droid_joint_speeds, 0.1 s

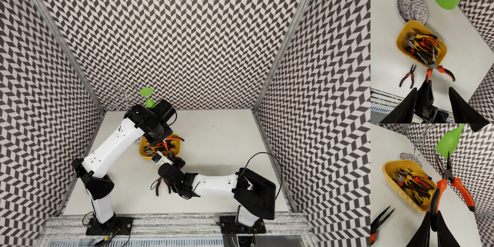R joints 67 93 49 14 49 -19, 279 26 153, 91 22 -34, 40 -66 63, 13. L joints -43 108 125 -89 -12 -77, 312 60 266, 36 -5 -93, 54 -80 25, 57. Camera -106 -51 869, 64 0 -77, -1 -100 -1

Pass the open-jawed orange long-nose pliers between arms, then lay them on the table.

[0.02, 0.02, 0.04, -0.01, 0.03, 0.01, 1.00, 0.00, 0.00, 0.00, 0.00, 0.00, 0.00, 0.41]
